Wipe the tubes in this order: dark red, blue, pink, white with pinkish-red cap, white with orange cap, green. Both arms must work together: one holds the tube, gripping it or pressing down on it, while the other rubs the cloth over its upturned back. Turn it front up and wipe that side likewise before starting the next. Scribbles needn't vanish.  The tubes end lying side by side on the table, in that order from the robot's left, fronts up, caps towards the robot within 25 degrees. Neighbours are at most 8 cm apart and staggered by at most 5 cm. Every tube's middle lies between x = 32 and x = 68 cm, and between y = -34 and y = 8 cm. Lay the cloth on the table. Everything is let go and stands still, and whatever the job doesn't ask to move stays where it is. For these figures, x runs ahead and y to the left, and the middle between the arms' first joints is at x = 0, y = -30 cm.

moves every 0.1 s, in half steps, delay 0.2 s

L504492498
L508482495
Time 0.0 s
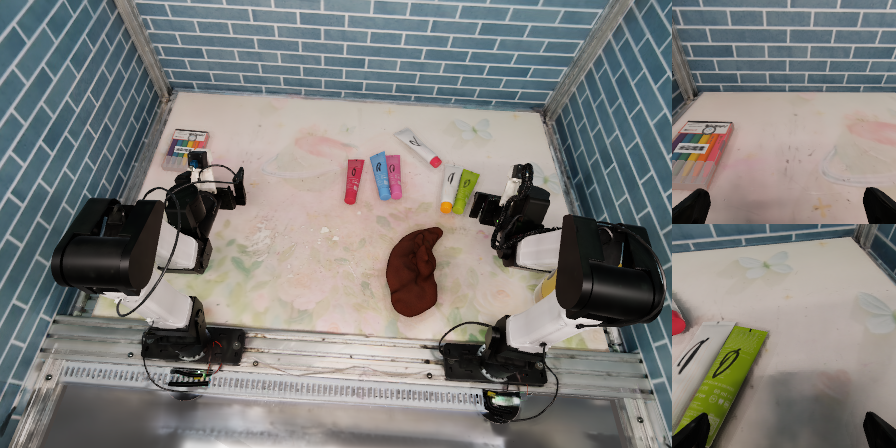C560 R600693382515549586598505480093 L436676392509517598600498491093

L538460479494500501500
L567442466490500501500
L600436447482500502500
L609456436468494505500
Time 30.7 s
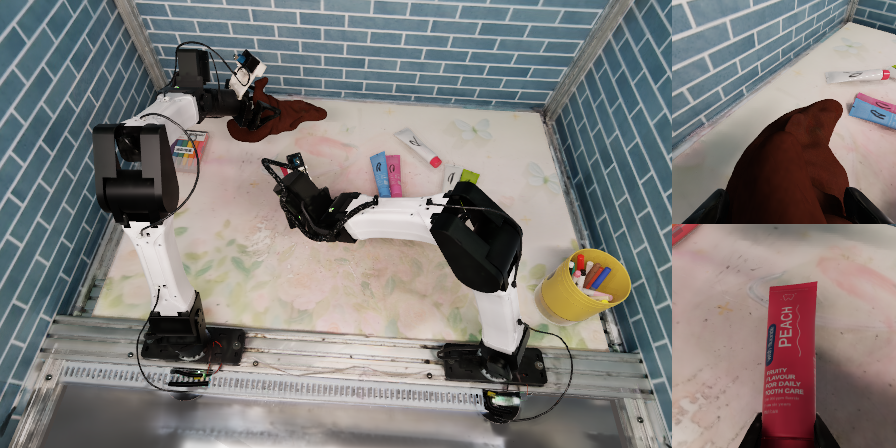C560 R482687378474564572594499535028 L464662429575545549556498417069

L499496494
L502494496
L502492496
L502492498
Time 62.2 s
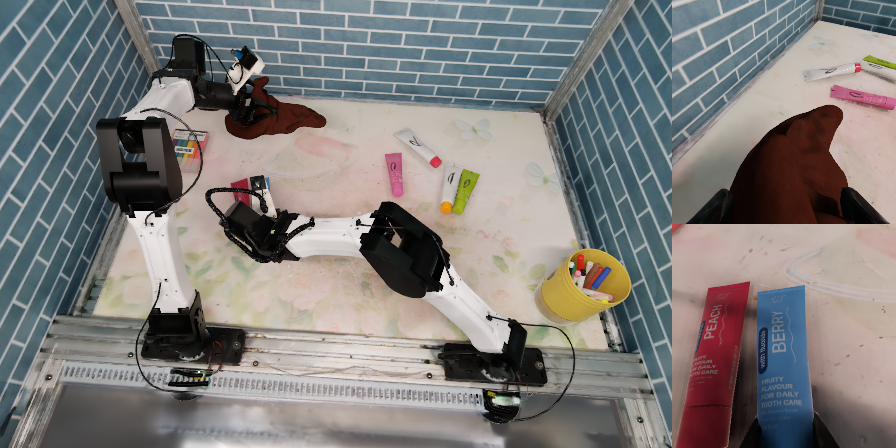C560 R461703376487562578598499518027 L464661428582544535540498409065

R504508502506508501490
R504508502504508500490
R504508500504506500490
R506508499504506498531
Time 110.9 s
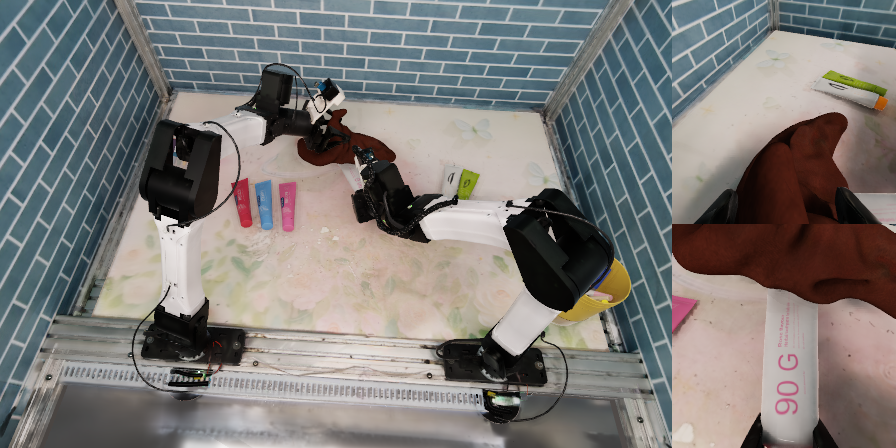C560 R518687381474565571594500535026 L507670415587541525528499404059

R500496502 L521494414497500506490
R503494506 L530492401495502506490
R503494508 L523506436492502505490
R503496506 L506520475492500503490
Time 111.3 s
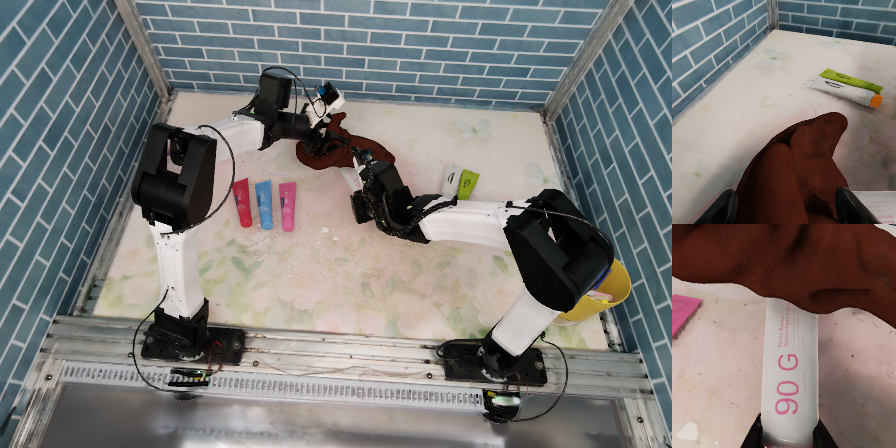C560 R517687380473565571593500536026 L509668408587542526528502404059

L482534528490498503490
L469542559490498505490
L458536590490498505490
R498504496 L445526603491496509490
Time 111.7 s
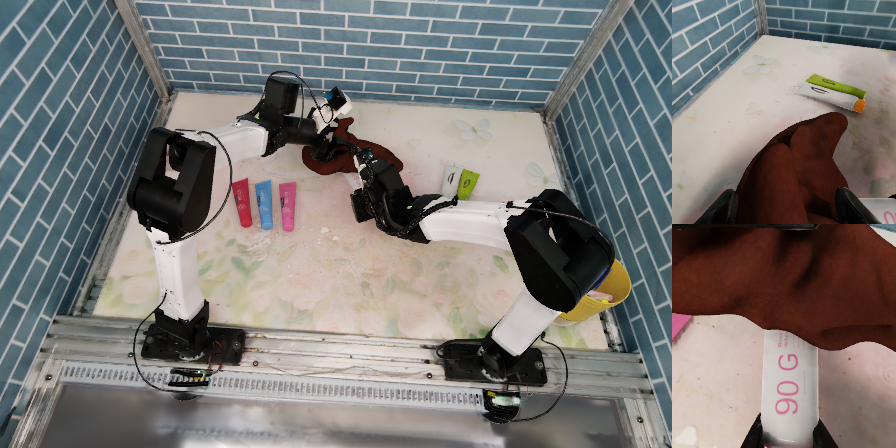C560 R517686381474564572594499535026 L511667408588540524526501403059

R500506496 L444492595491498509490
R501510494 L451462582491500509490
R505518492494498495490 L463446559490504505490
R505524490492498495490 L472446543488506503490
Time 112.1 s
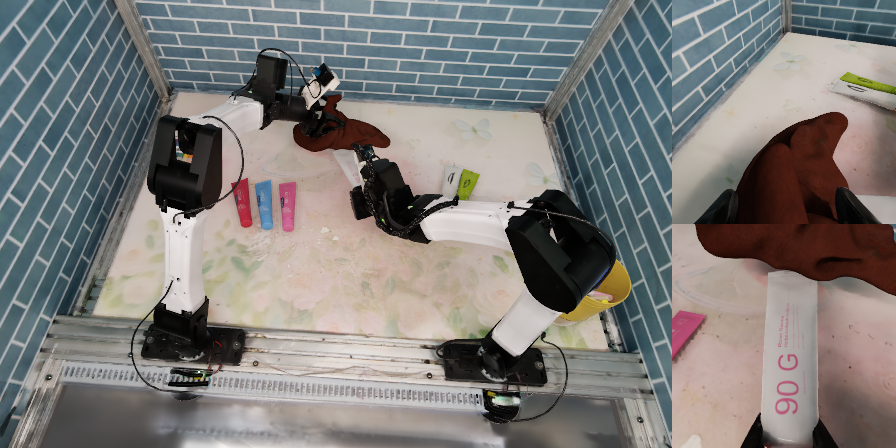C560 R516683382472561574594501535026 L503665429586542528530502405059

R505524490492498495490 L481478514484508503490
R505524490492498495490 L488510495480506504490
R505522490492498495490 L492530479478506506490
R505520492494498495490 L496530478482506504490
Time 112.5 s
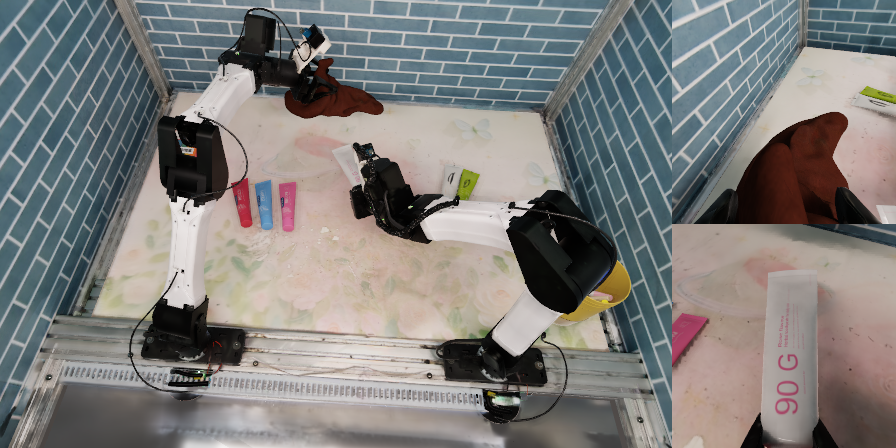C560 R516684382472561574594501535026 L499654438587541529530504405059

R503516494496500496490 L497516484490504503490
R504512498 L497508488494504501490
R502510498 L499504490
R502510498 L499502492
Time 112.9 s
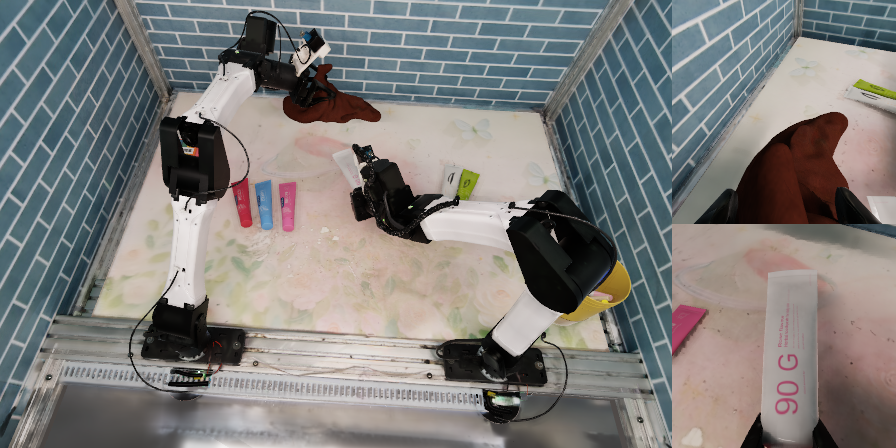C560 R516685381472563572593500536026 L499658437586544525529499404059

R502510498 L497502494
R502510498
R502508500
R504504500
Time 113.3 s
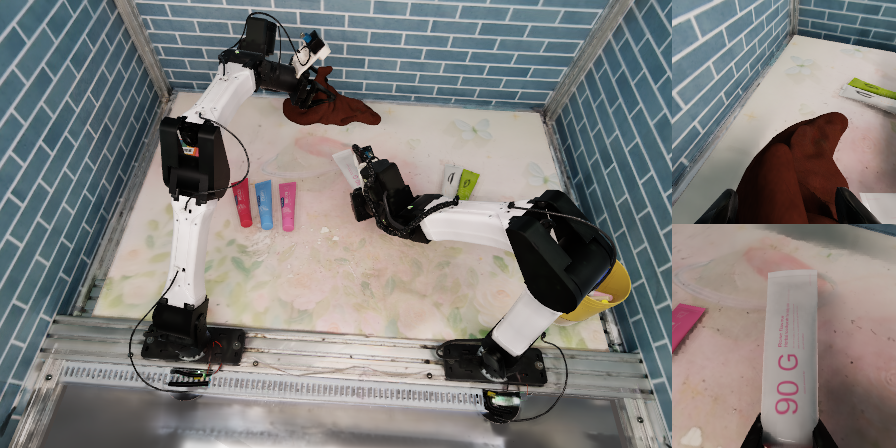C560 R516686381472564572593500536026 L499658436586545523527498404059

hold
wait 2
R490504495500504500490
R477506492500508500490
R453514486502516500490
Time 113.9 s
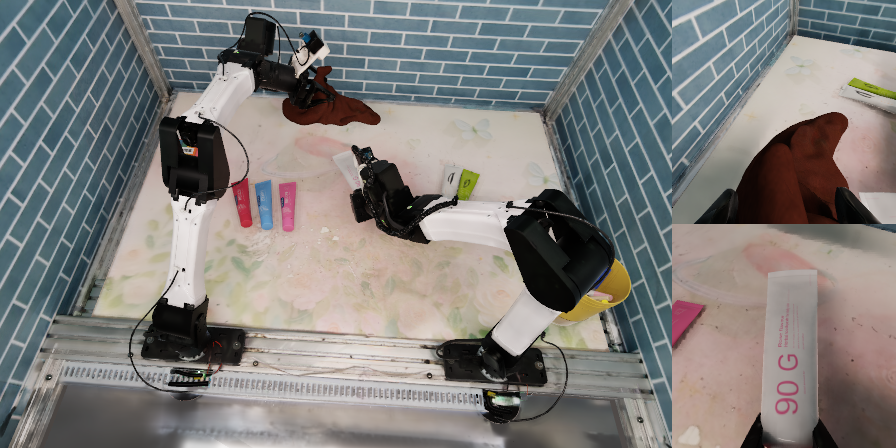C560 R517686381473564572593500535026 L499658436586544524527498404059

R426516478504522502490
R404514476508530505490
R402510478511538507490
R412516481511542507490 L500496502
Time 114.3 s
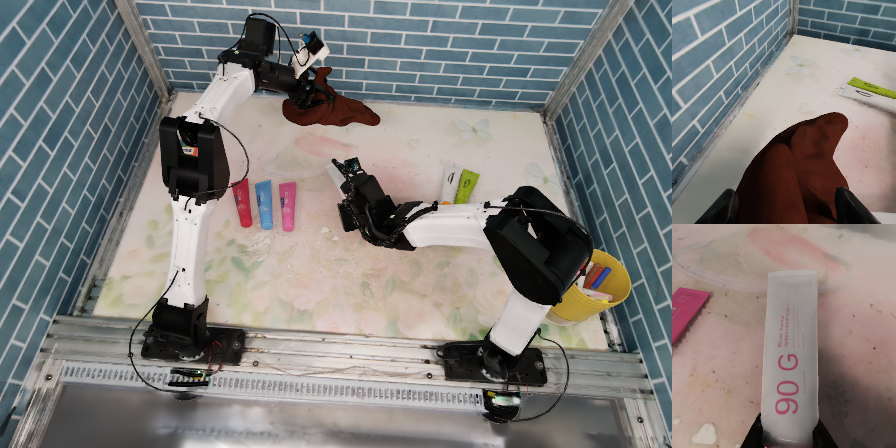C560 R506692376478565572595498531026 L499659436586545523527497404058

R422524483510544505490 L502494502
R449532486510540503490 L502494502
R471538490508534501490 L500494502
R498534498506526499490 L500496502
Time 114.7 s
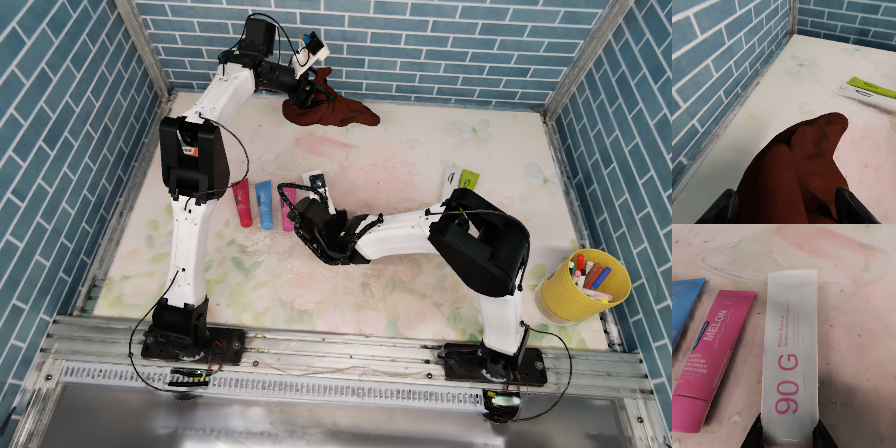C560 R489698372487562577598499517026 L499659436586545523527497404058

R506526505506520499490 L502494502
R507512507506514499490 L502496502
R503504508506510501490 L500496502
R500502504506506499490 L500496500
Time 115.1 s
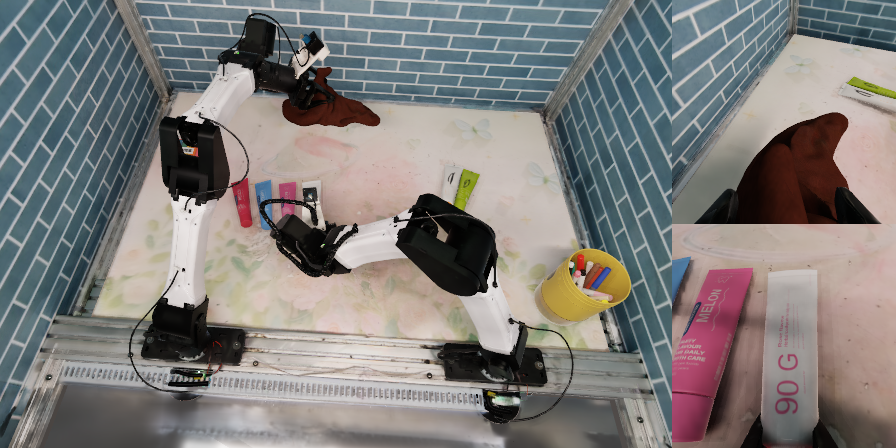C560 R489705371494561579600499509026 L499659436586545523527497404058

R498500504504504500490
R500500502504504498532
R500500502502504498532
R502500500502504498523
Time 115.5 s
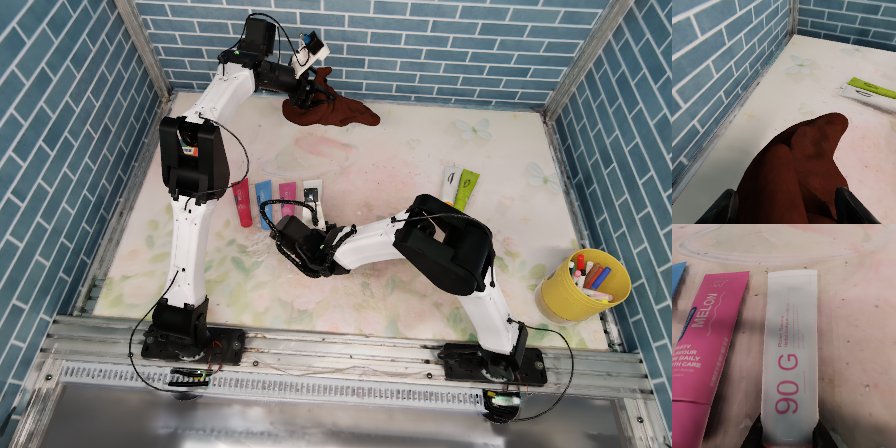C560 R489705371494560579600500508034 L499658436586545523527497404058

hold
hold
R500504498
R502504496
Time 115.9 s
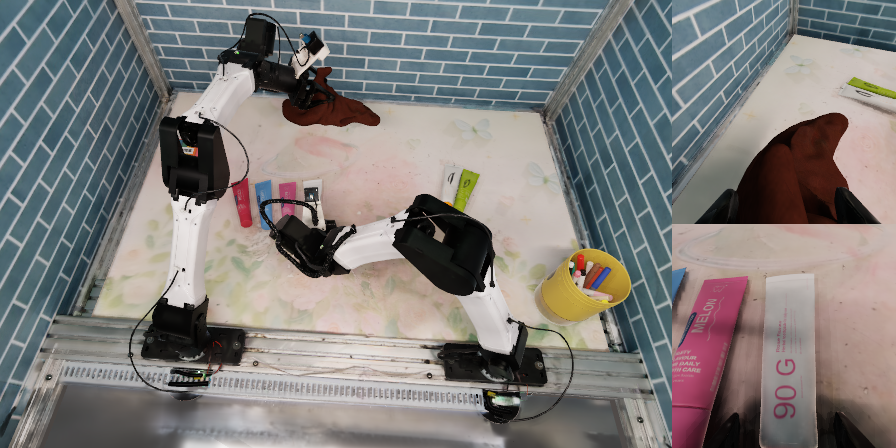C560 R489704372495559580600501506057 L499658436586545523527497404058

R502504496
R502504498
R502502498
hold
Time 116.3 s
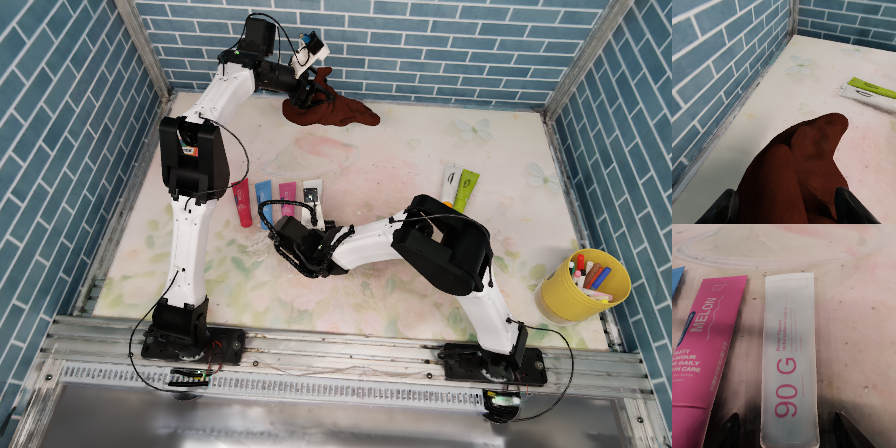C560 R489705371496560580600499506057 L499658436586545523527498404058

hold
hold
R498482500
R496466500
R494428503
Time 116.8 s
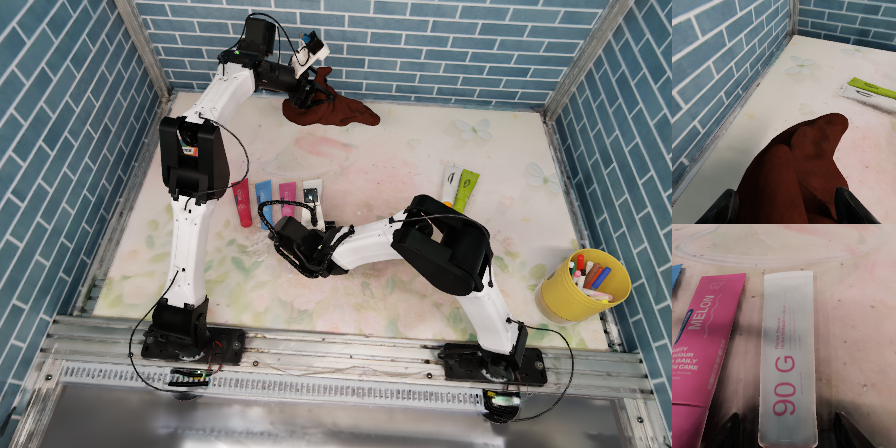C560 R489705371496560580600499506057 L499658436586544523527498404058

R490392503
R494368503
R498358502504500506500
R538396503502504502500
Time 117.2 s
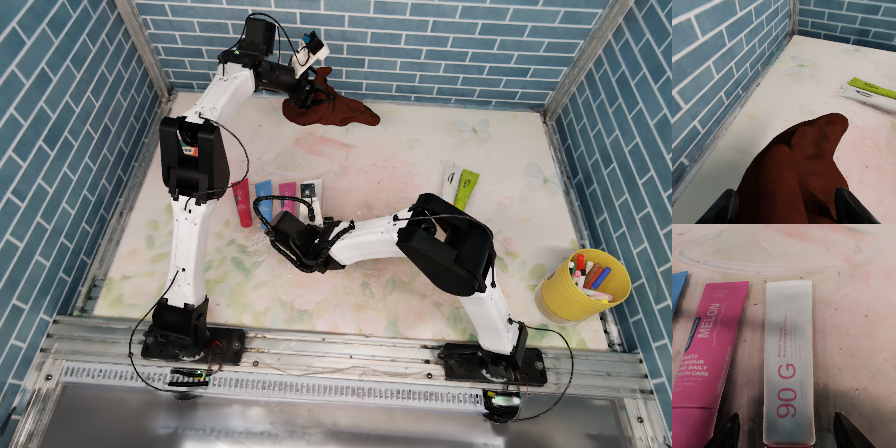C560 R488696372497561580600497506057 L499658436586544523527498404058

R575440504500508498500
R621476506498514496500
R653494511496518496500
R668494518498520498500
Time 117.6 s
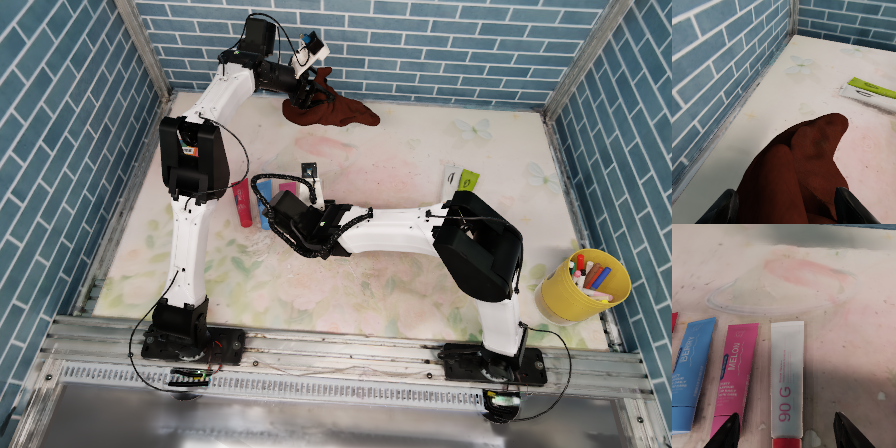C560 R493684371497560580600499504057 L499659436586545523527498404058

R660484520500520504500
R648482519503516508500
R644486518501514508500
R644490516500512498491
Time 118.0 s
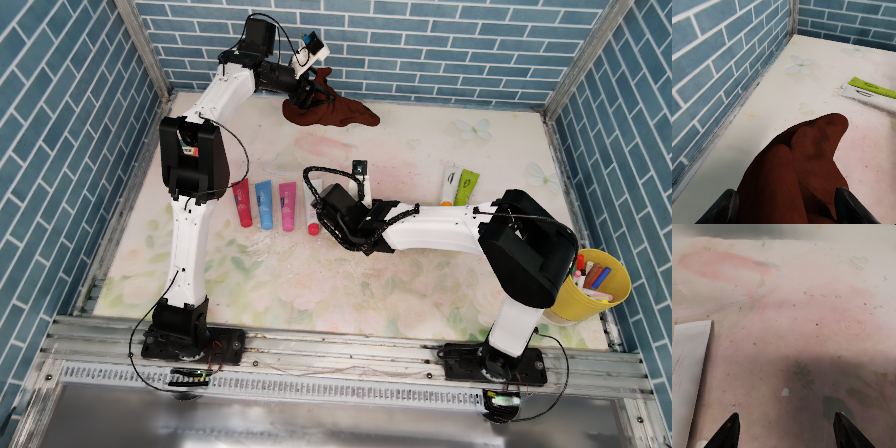C560 R522685374511561578599496489057 L499659436586545523527498404058

R644492516497512488491
R642504514494510472494
R646518512489510461500
R635534509486508453500
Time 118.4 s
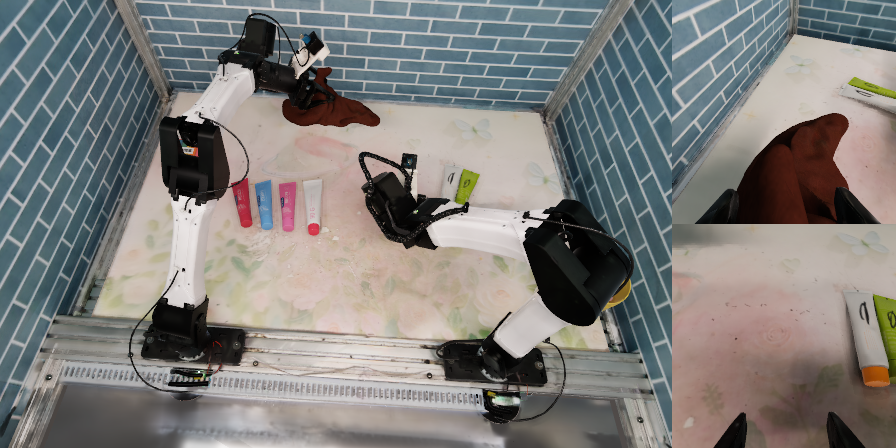C560 R547684377524561575597490477048 L499658436586545523527498404058

R629538507485506447500
R591534506488502453500
R563532505488500459500
R532516503496498474500
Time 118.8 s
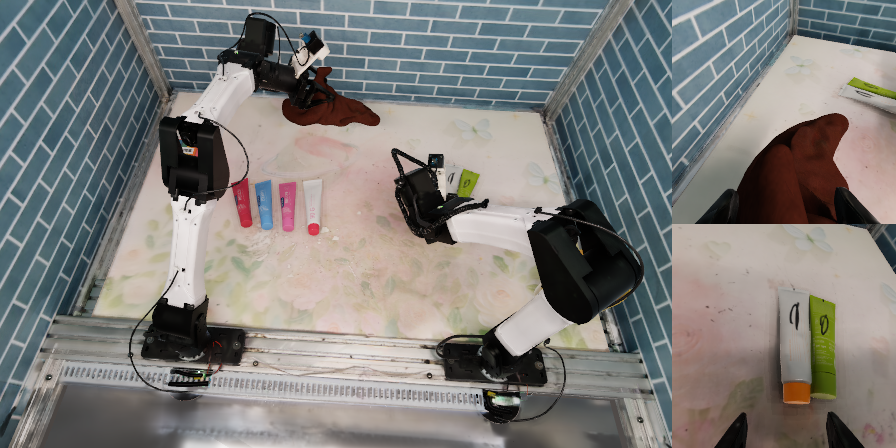C560 R567691378543560568590466473048 L499658436586544523527498404058

R518504502501498486500
R512496499501498492500
R510498499
R510500497
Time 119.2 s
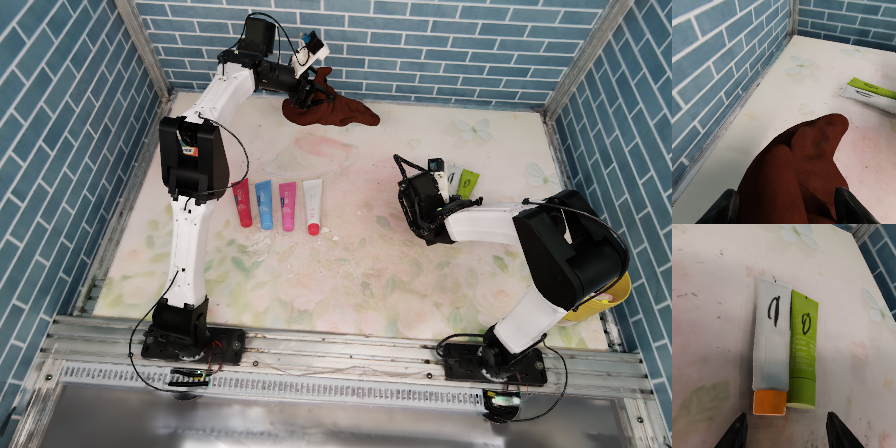C560 R570692378548557567587457474048 L499658436586544523527498404058

R510500497
R508502495
R506500497
R504496500
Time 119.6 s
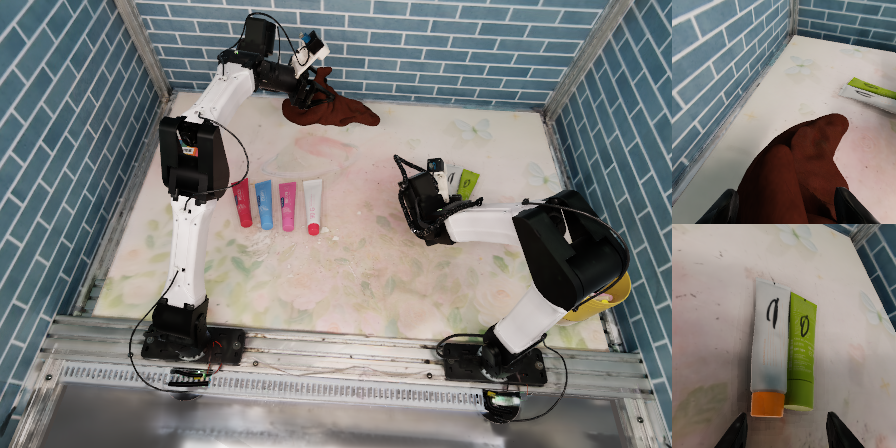C560 R570693378548557567586455476048 L499658436586544523527498404058

R502494502
R502496500
R500496500
R500496500
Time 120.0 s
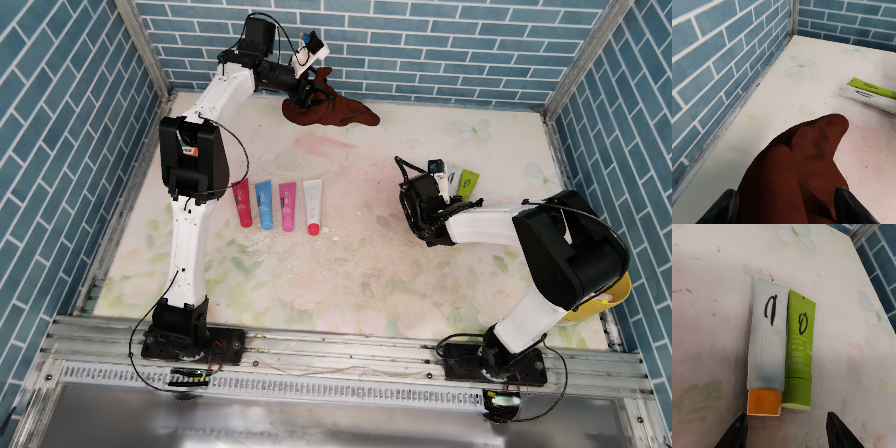C560 R571693378549556567586455475048 L499658436586544523527498404058

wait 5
R501504510
R502508520500502500500
R503520538500504500500
R503534554
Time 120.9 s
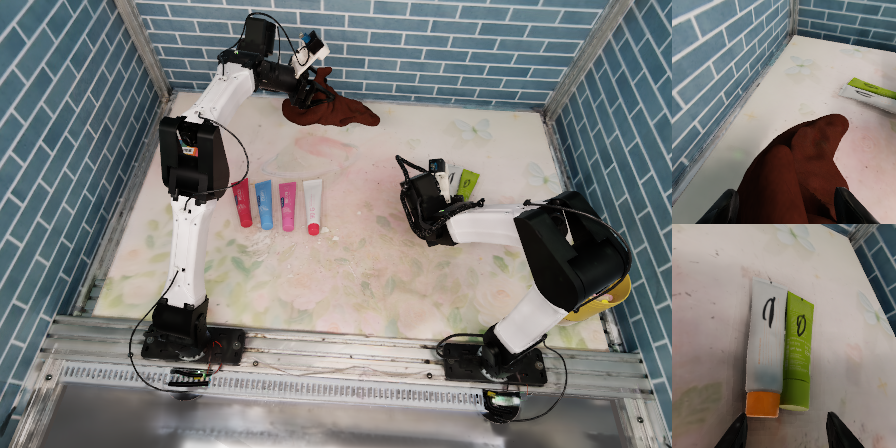C560 R572692378549556567586456474048 L499658436586544523527498404057

R499546554500502502500
R494548547
R487546535
R484546525
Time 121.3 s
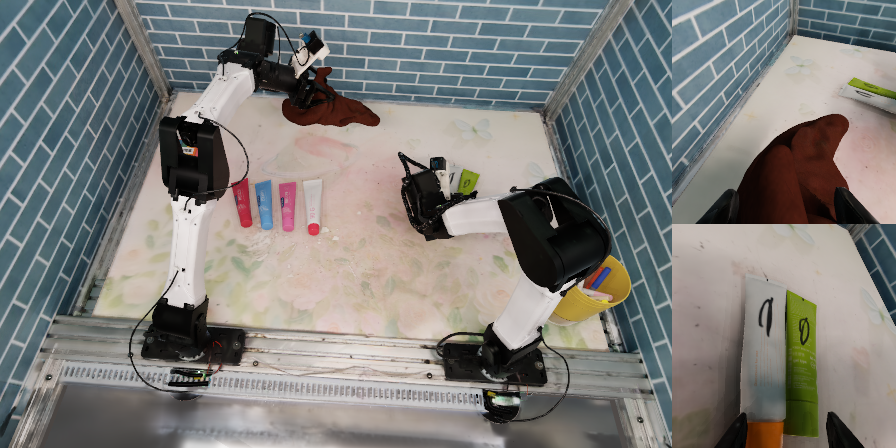C560 R574699383552556564584454472048 L499658436586544523527498404057

R484536521503498506500
R485532515501496506500
R487532507496496504462
R488532503492496505462
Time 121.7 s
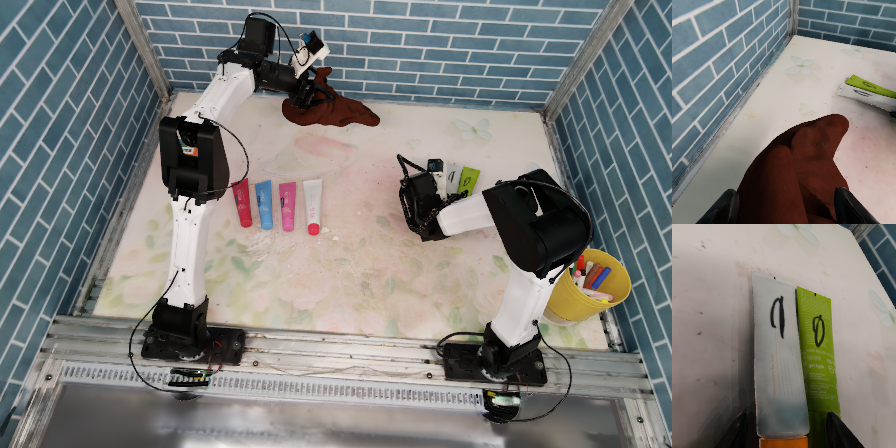C560 R574701386553553566584455469048 L499658436586544523527498404057

R490536499490496503480
R494532499490496503483
R492528499490496503483
R492522497490494503483
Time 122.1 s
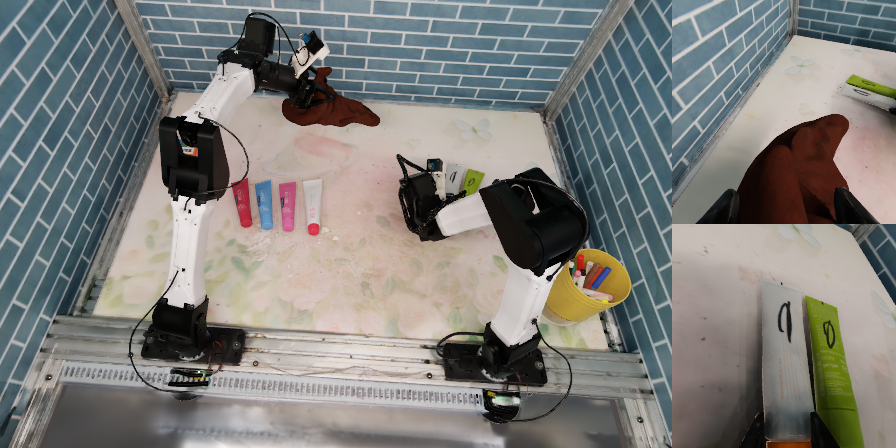C560 R573702387552553567584456469027 L499658436586544523527498404057

R467500495490484503490
R443476493490472503490
R401450490490452503490
R367426489492436503490
R343428489494426501490
R336440488494422499490
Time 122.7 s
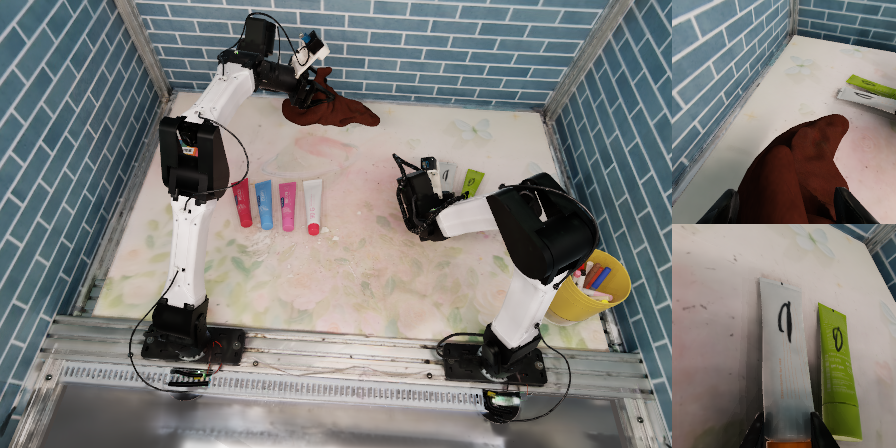C560 R564695386540555573588456484027 L499658436586544523527498404057

R347460489492424499490
R355466494494430499490
R388466502498446502490
R412464507503460506490
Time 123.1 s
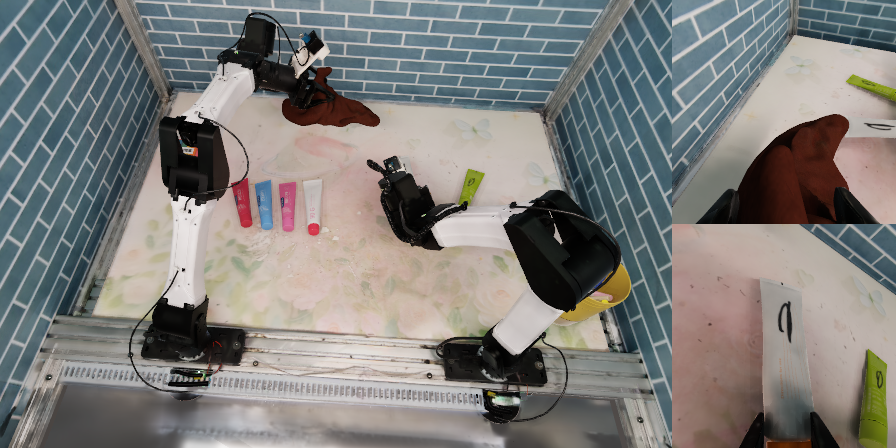C560 R543690383514559580587454519027 L499658436586544523527498404057

R441468509505476508490
R457468512507484507490
R461466513507488509490
R463466513507490509490
